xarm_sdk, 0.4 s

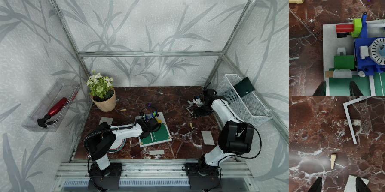R 338 -338 133, 21 6 -98, 20 -98 -2, 49. L 266 81 75, 57 13 -81, 15 -99 -6, 34. Camera -125 54 902, 64 0 -77, 0 -100 -1
right.set_servo_cartesian([338.0, -337.7, 133.4, -179.1, -12.6, 11.1])
right.set_gripper_position(442)
left.set_servo_cartesian([266.5, 80.7, 74.6, -175.9, -35.5, 6.3])
left.set_gripper_position(311)

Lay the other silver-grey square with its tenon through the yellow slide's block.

right.set_servo_cartesian([460.7, -373.9, 122.2, -180.2, -24.3, 28.4])
right.set_gripper_position(434)
left.set_servo_cartesian([236.7, 180.7, 124.1, -178.0, -17.1, -3.8])
left.set_gripper_position(325)
